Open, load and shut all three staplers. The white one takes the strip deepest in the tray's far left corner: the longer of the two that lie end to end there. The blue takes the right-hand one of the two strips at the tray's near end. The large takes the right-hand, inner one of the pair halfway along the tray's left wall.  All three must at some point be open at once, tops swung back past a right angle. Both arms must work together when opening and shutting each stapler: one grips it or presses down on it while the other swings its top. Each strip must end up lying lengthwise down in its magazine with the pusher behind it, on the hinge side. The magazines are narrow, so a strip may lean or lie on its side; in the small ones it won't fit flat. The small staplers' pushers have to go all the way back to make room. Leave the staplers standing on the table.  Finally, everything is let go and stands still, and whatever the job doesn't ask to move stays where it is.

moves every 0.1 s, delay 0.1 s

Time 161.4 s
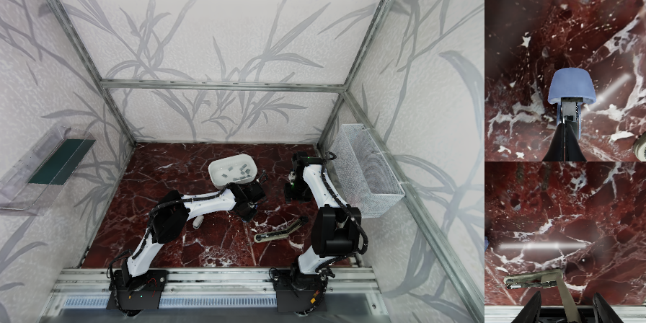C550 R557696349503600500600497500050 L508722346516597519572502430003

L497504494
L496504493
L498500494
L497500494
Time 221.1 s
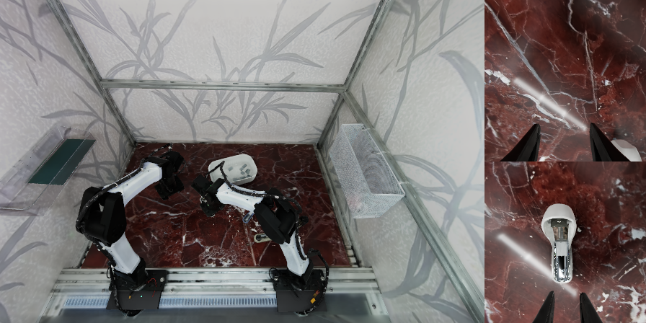C550 R469716350485596522575497566023 L424707363490599509579503561050

R498484498504502503500
R498484498503501503500
R498483499503501503500
R498483499504501503500
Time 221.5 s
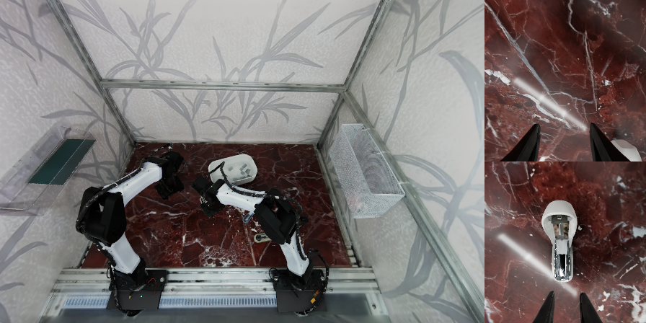C550 R470716349485596522575497566023 L424707363490599509579503561050

R498483499503501503500
R498483499503501503500
R498483499503501503500
R498483499503501503500
R498483499503501503500
R498483499503501503500
R498483499503501503500
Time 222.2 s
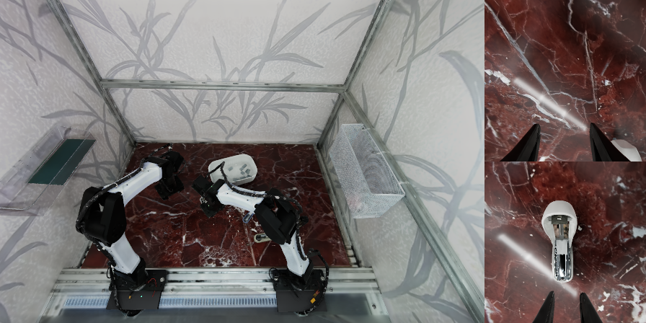C550 R470716349485596522575497566023 L424707363490599509579503561050

R498485499503501502500
R499491499
R501499499
R502502499
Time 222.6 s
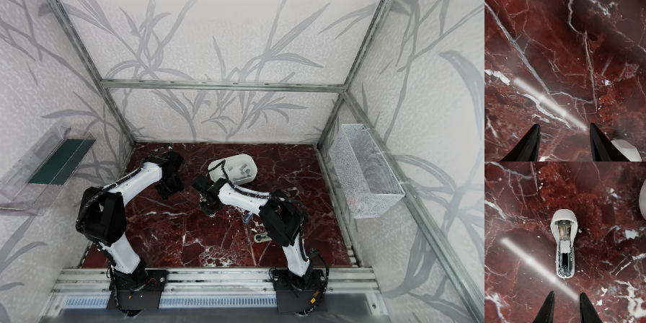C550 R469711349481595525576498565023 L424707363490599509579503561050

R502502499
R502502499
R502502499
R502502499
R502502499
R502502499
R501502499
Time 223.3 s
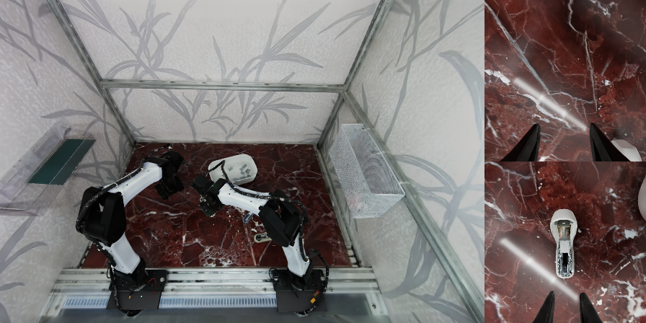C550 R469711349482595526576497565023 L424707363490599509579503561050

hold
R501502499
R501488500
R502474501
R508464515501507501500
R514457530503514504500
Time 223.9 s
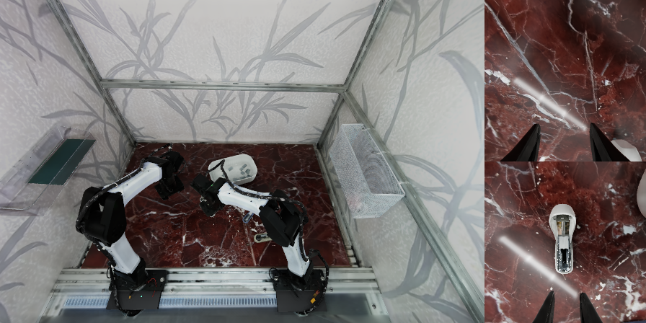C550 R469709349484595525576496565023 L424707363490599509579503561050

R521467538504519504500
R528478545504522503500
R522489535502518502500
R519493534503518502500
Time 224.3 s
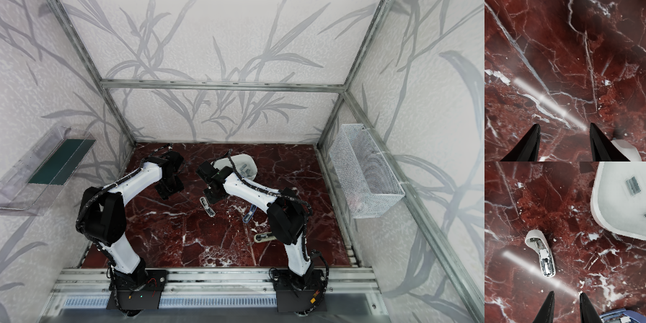C550 R474700357484594530585497553023 L424707363490599509579503561050

R518495537504519503500
R513497530503515503500
R514500536504517503500
R515501541505520503500
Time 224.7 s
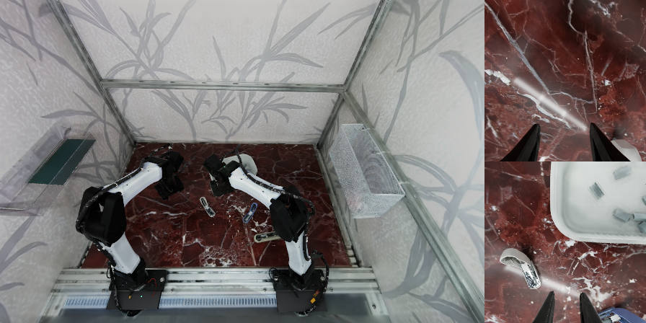C550 R481699366489593535593498536023 L424707363490599509579503561050

R516502547507523503500
R519505550507525503500
R521507550507526502500
R521507550507526502500
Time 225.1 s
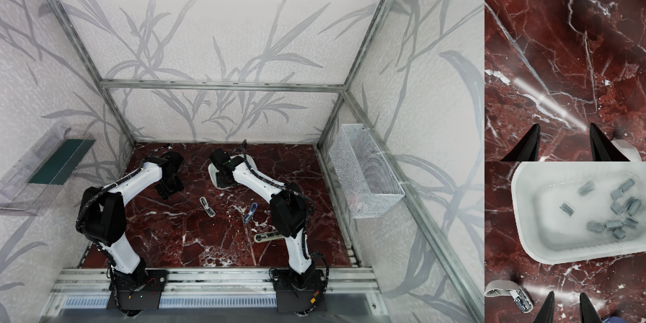C550 R487698376495591542599499516023 L424707363490599509579503561050

R521506551507526502500
R521505551508526502500
R523505551508526501500
R525507550507526500500
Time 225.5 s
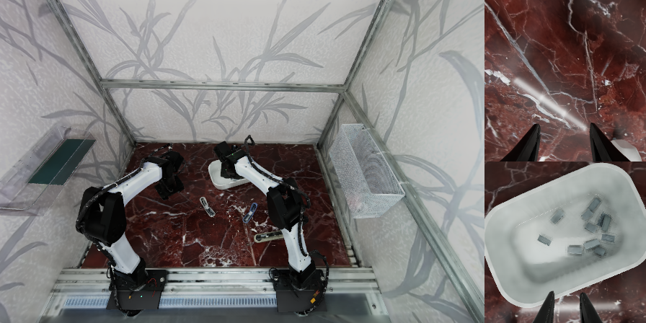C550 R492699390504588548600501491023 L424707363490599509579503561050

R527509549507526499500
R529511547505526498500
R524512533503520497500
R525514532503519497500
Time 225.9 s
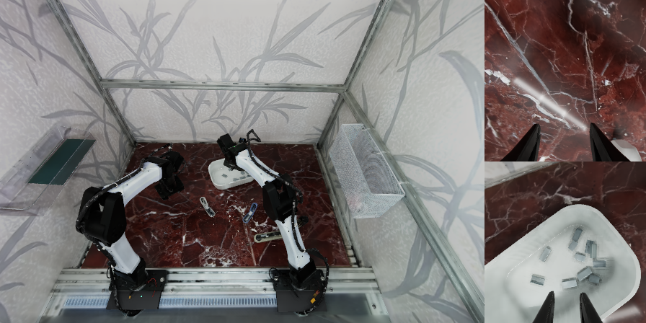C550 R497699402513585552595504470023 L424707363490599509579503561050

R527517530502519496500
R524516531502517497500
R524524527501516496500
R523529518500513495500
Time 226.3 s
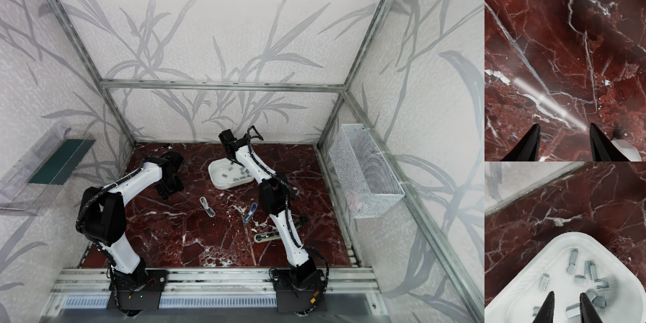C550 R502701413522582553588506453023 L424707363490599509579503561050

R519529514500511496500
R516526512500509496500
R514520512501507497500
R512517510501505497500
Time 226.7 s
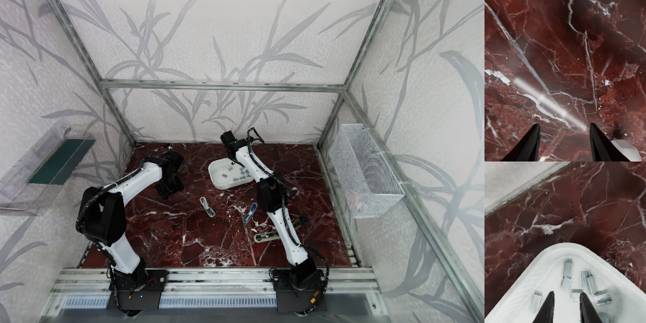C550 R505707416528582550584504446023 L424707363490599509579503561050

R511517508500504497500
R510520507500503497500
R509522507500503497500
R509525507500503497500
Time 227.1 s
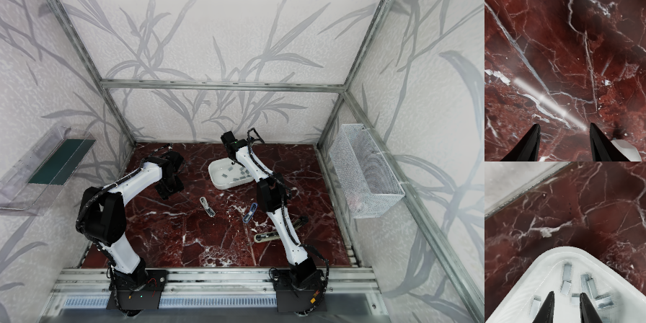C550 R506708417529581550583504445023 L424707363490599509579503561050

R509524506500503497500
R509522506500503497500
R509518506500502498500
R509514507500502498500
